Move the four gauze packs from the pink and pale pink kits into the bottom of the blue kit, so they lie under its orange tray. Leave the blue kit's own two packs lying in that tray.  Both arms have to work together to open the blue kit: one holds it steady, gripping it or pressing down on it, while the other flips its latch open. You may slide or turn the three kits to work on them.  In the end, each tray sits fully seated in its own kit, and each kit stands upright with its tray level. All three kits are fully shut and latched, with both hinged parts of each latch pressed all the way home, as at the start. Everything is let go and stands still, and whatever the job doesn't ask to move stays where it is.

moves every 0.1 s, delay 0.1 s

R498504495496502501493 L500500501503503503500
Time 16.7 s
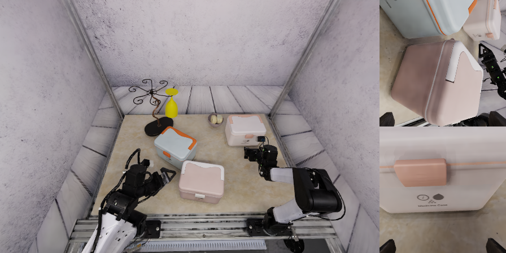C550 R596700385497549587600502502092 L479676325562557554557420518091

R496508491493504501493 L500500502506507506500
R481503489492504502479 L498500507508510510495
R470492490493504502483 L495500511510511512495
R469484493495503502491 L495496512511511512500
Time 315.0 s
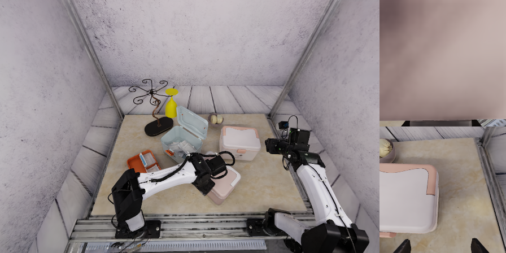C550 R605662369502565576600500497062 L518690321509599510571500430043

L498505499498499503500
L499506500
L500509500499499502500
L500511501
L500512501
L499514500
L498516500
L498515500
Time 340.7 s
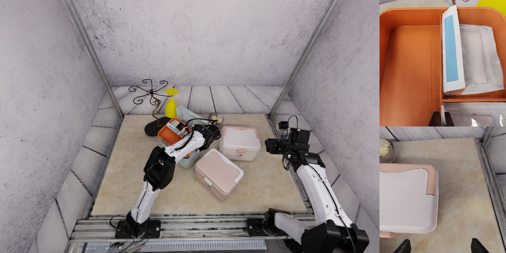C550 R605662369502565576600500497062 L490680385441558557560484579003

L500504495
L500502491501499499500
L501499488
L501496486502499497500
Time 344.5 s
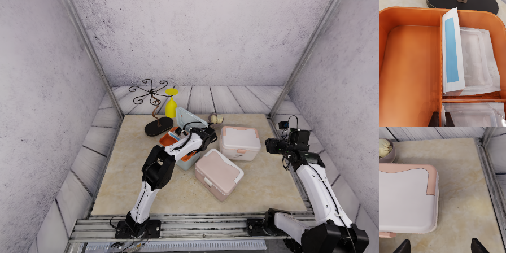C550 R605662369503565576600500497062 L490692381448571547561492579003

L501503499
L501503499
L501503499499500500514
L501503499499500500513
L501501499500500500508
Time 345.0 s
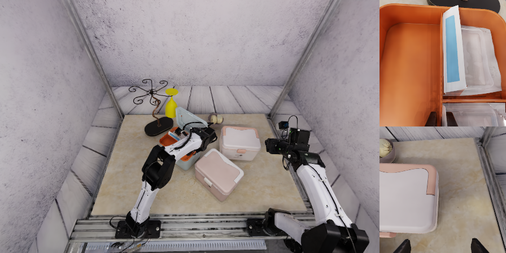C550 R605662369503565576600500497062 L489694381448572546560493580016

L503495499
L503495499
L503494499
L500492497500501501500
L497489495498501503500
L497476496498501503510
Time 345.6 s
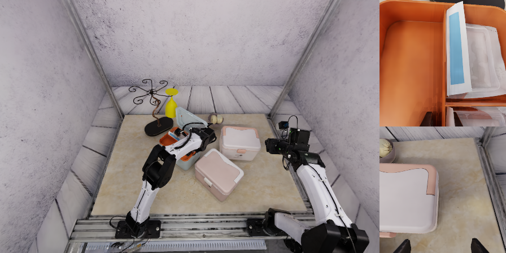C550 R605662369503565576600500497062 L489694381447572545559493580016

L498462497499502502510
L501450502502506501510
L502446504504511500505
L501450501504518501500
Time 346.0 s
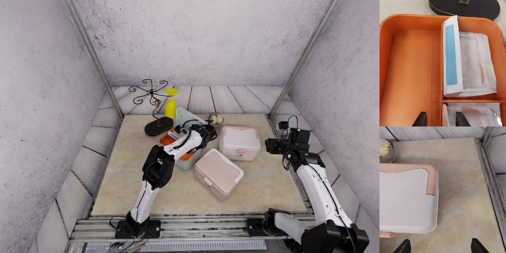C550 R605662369503565576600500497062 L490687382448573546562495578029

L502450500506524500500
L502457498507528500500
L505463500507530501500
L508467503507530501500
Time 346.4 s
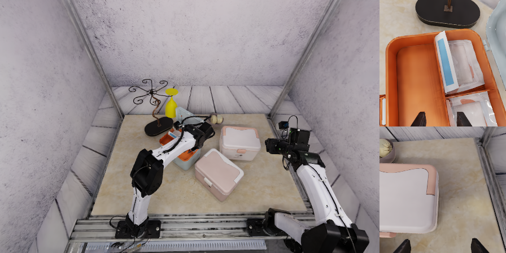C550 R605662369503565576600500497062 L488678378459572557578495562029

L511467505507531500500
L511467505507531500500
L510465504508531500500
L508464504509531500500
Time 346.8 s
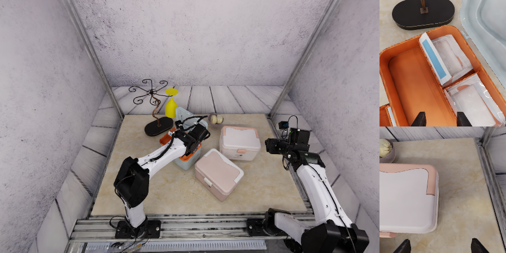C550 R605662369503565576600500497062 L490675377477571566593496537029

L507464504509531499500
L508464503509531499500
L509464503509532499500
L509465502509532499500
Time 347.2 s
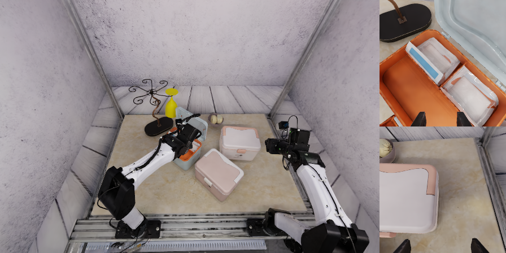C550 R605662369503565576600500497062 L489670375496571571599496509029

L509465500509532499500
L509465499509532499500
L510464498510532498500
L510464497510533498500
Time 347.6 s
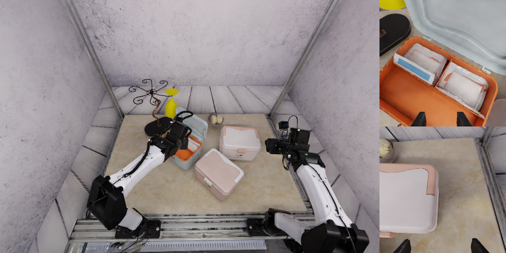C550 R605662369503565576600500497062 L489666374516570569598497482029

L510465496510533498500
L510465495510533498500
L511464493510534498500
L507462497511527498500
